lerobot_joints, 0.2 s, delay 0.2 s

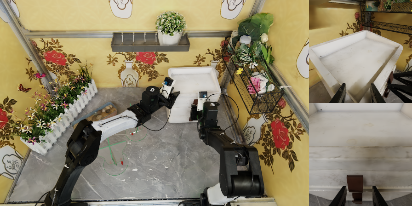R joints -2 86 41 22 -4 -1, 443 -307 178, 93 4 -37, 5 -100 0, 41. L joints -47 132 108 16 0 0, 474 -190 254, 68 -72 -13, -72 -69 -1, 35. Camera -138 -71 894, 64 -2 -76, -2 -100 1
{"right_j1.pos": -1.9, "right_j2.pos": 85.6, "right_j3.pos": 41.4, "right_j4.pos": 22.3, "right_j5.pos": -3.9, "right_j6.pos": -0.6, "right_grip.pos": 43, "left_j1.pos": -46.8, "left_j2.pos": 131.8, "left_j3.pos": 107.8, "left_j4.pos": 16.1, "left_j5.pos": 0.3, "left_j6.pos": 0.3, "left_grip.pos": 38}

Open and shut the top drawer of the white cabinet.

{"right_j1.pos": -1.4, "right_j2.pos": 85.9, "right_j3.pos": 41.5, "right_j4.pos": 23.6, "right_j5.pos": -3.4, "right_j6.pos": -0.4, "right_grip.pos": 42, "left_j1.pos": -46.6, "left_j2.pos": 132.4, "left_j3.pos": 103.7, "left_j4.pos": 19.1, "left_j5.pos": 0.3, "left_j6.pos": 0.0, "left_grip.pos": 37}
